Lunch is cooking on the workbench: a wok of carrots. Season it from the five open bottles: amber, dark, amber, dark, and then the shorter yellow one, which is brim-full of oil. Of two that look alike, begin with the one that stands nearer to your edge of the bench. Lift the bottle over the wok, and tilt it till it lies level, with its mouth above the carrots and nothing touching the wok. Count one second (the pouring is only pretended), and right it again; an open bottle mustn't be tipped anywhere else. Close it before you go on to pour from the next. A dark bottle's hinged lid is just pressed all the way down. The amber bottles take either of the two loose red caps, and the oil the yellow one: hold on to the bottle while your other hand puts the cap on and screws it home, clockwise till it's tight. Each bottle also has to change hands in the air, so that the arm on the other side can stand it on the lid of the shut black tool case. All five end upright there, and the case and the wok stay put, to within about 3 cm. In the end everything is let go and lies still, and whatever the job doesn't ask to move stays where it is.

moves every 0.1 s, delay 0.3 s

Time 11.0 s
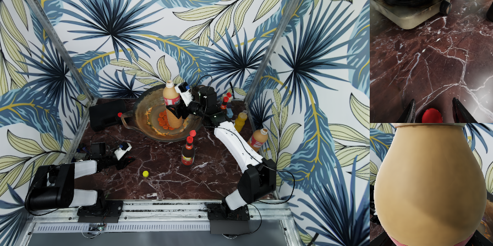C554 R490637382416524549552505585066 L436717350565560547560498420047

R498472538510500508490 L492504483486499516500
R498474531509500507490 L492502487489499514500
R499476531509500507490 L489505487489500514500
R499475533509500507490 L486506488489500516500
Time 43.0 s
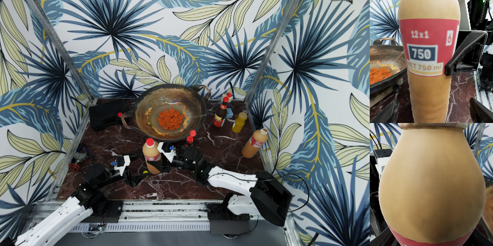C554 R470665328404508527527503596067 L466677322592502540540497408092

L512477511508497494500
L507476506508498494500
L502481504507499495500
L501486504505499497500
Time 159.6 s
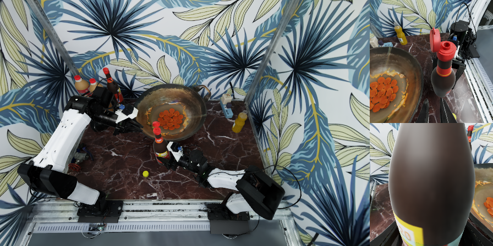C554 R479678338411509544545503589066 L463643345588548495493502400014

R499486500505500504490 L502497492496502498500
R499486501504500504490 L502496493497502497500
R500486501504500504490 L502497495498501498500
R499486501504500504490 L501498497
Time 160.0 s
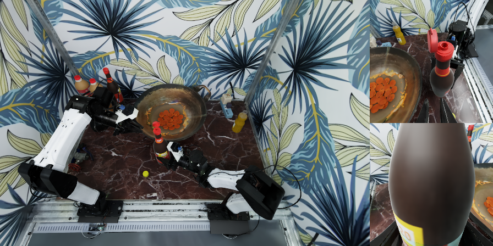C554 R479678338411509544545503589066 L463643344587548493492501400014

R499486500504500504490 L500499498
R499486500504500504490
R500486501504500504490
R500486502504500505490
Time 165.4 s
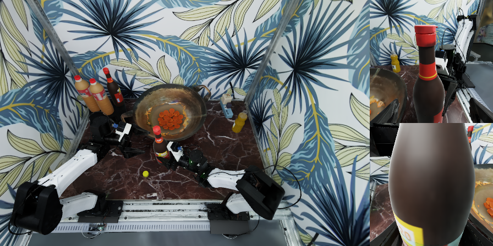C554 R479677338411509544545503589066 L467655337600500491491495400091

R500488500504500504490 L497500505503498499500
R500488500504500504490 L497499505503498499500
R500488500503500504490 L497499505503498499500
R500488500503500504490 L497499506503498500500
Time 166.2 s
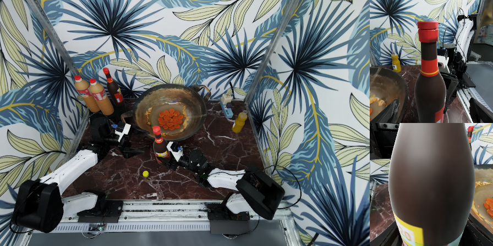C554 R479677338411508544545502589066 L466656337600500492492496400091

R500490500503500504490 L500498502
R500490500503500504490 L500498502
R500490501503500504490 L500498502
R500490500503500504490 L500498501
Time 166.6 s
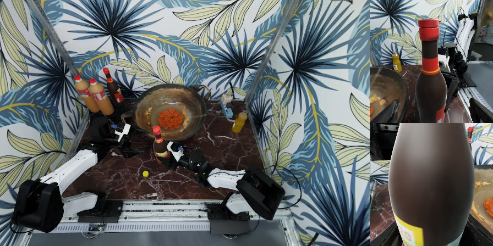C554 R479677338411508544545502590066 L466656338600500492492497400091

R500489500504500504490
R500489500504500504490
R500489501504500504490
R500490501503500504490
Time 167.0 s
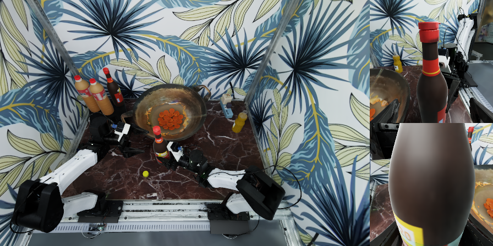C554 R479677338411508544544502590066 L466656338600500492492498400091

R500489500503500504490
R500489501504500504490 L511509503501498499500
R500489501504500504490 L523519505502497499500
R500489501504500504490 L523522505501497499500
R500489501504501504490 L531520500
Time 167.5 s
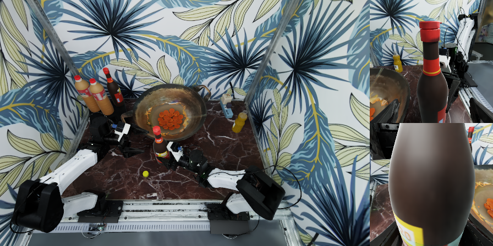C554 R479677338411508544544502590066 L466656338600500493493498400091

R500489500504501504490 L535513497501498499500
R500489501504501504490 L528508496
R500489501504501504490 L523508495499500500500
R500489501504501504490 L519508496
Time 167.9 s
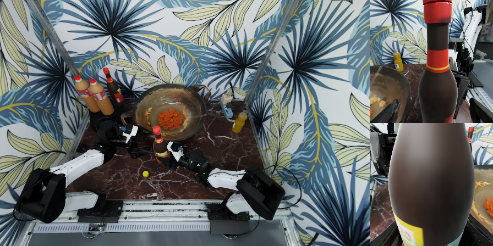C554 R479677338410508544544502590066 L474661340600500494494499400091

R500489501504501504490 L515507496
R500489501504501504490 L510505496
R500489501504500504490 L503503499
R500489501504500504490 L502502498
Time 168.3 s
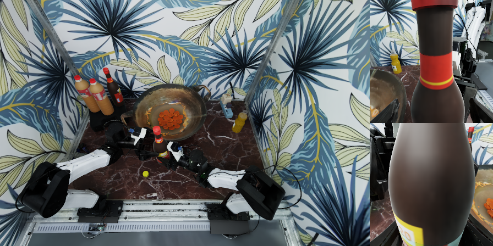C554 R479677338410508544544502590066 L481663338600500493493499400091

R500489501504500504490 L502502498
R500488500504500504490 L502503497
R500487500504500504490 L501503497498501500460
R500487500504500504490 L501504497498501500460
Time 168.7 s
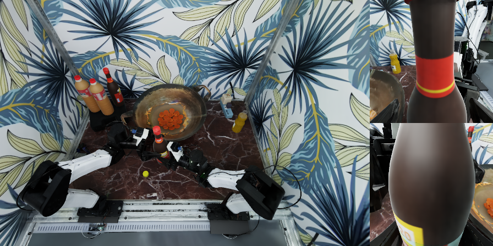C554 R479677338411509544544502590066 L483664338600501494494499400091

R500487500504500505490 L501504497498501500460
R500487500504500504490 L500503498499501500460
R500486500504500505490 L500503499499501501460
R500486500504500505490 L500503499499501501460
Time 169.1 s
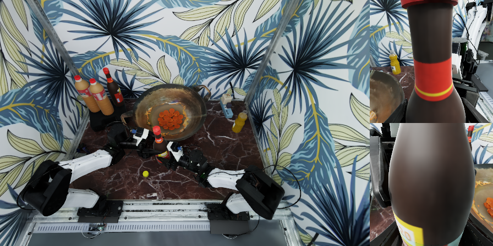C554 R479678338411509544544503590066 L483663338600500494494499400066

R500494500504500505490 L500495499
R500502500504500505490 L500487499
R500501500504500505490 L500487500
R500497500505500504490 L500484500
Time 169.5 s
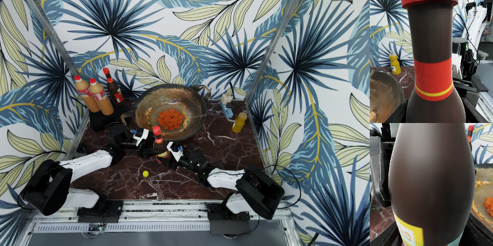C554 R479678338411509544544502590066 L483664338600500494494499400066

R501494500506500502527 L500480499
R501494500506500501527 L500480499
R501495500505500501523 L500480499
R501522499496500493500 L500473499508501495490
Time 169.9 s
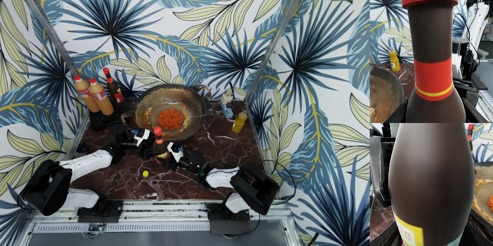C554 R479680338410507544544505590067 L483666338600502494494497400066

R501522499494500494500 L500471499511501494490
R501523499493500494500 L500472499512501494490
R500525500493500493500 L500475499511501494490
R500528500492500492500 L500480500509501495490
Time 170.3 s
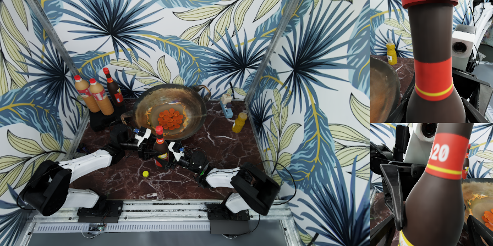C554 R478672338410496544544498590092 L483668338600505494495487401066

R500529500491500492500 L500485500508501496490
R513530493491500491500 L500490499506501497490
R526530486491499491500 L500494498504501498490
R534523481493499493500 L500497498
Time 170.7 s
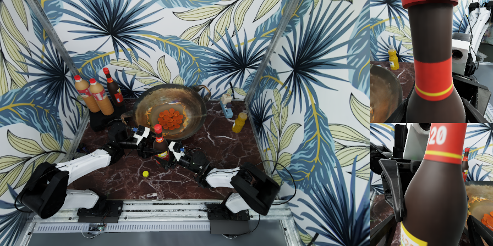C554 R479671338410494544544497590092 L483663338600502495495493400066

R536510486496500497500 L485499502500496500490
R536508492497502498500 L470500505498490501490
R538511496497503498500 L458501506496486502490
R525512496496501497500 L466510506493488503490
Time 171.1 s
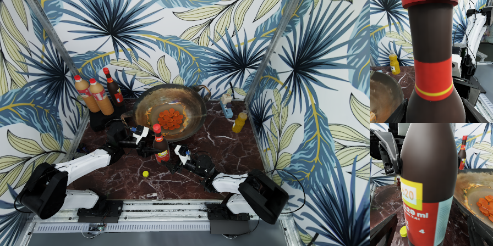C554 R487677335411501546546500589092 L483661338600500493494497400066

R524512502496503497500 L469517506490489504490
R526513510496506497500 L468523508487488504490
R534515516497509498500 L460523509486485504490
R525513511497506498500 L467520509488487503490
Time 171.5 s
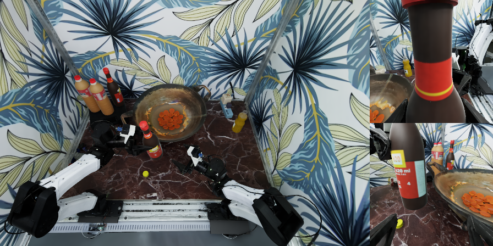C554 R500676336415498552552499585092 L472653339600497504504506400066

R523510511498506499500 L468517509489487503490
R525506513500507500500 L467519509488487502490
R533506519500510500500 L461519511487485502490
R525505514500508500500 L468520511488487501490
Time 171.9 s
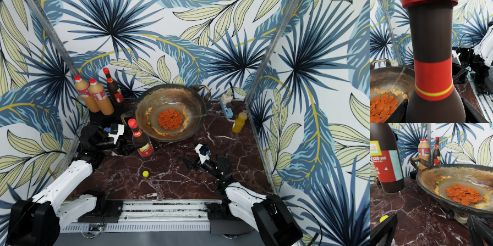C554 R510679342422501562562500578092 L461652340599498517517505402066

R524503513501507500494 L469520511488488500490
R526504514501507500494 L468520513488487500490
R534507519501511500500 L461518515488485499490
R525504514501507500500 L468517514489487499490
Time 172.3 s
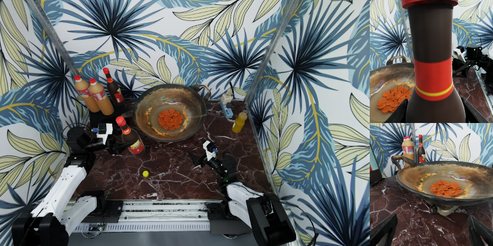C554 R520681348431501572572500570090 L450650342595498530530506405066

R523502512502507500500 L470515515489487498490
R526500514502508500500 L469513517490487498490
R533504519501511500500 L463510520491485498490
R526502515501508500500 L468509519491487498490
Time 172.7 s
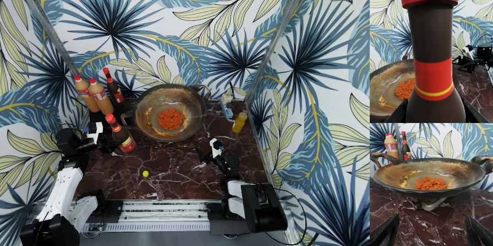C554 R531684355440502580580501560086 L440650346590499543543505410066

R526499517502508499500 L469508522492487497490
R528496519503508499500 L467510525491486496490
R534500523502511499500 L462510530491484496490
R526501518501508499500 L466508527492485496490
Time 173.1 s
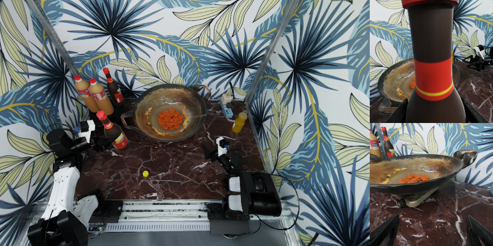C554 R541687360451504587587502549086 L431649349584500555555506417066

R527501517501509499500 L466506530493484497490
R531500519502510499500 L464506533493483497490
R538504522501513499500 L459507538492481496490
R531504519500511499500 L463509534493483496490
